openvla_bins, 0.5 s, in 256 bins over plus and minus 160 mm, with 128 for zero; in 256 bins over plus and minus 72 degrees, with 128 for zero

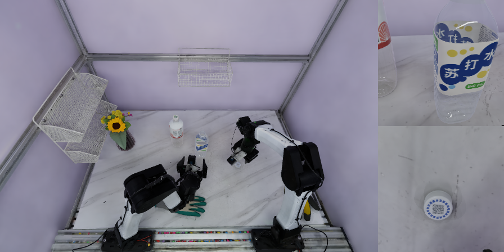R 271 160 928, -2 63 78, -61 -62 49, 58. L 23 167 886, 15 -65 74, 99 10 -12, 93. Camera 882, 1 -64 -77

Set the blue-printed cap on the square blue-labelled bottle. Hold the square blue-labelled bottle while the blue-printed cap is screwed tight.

128 128 128 128 128 128 158 148 125 133 132 122 122 255
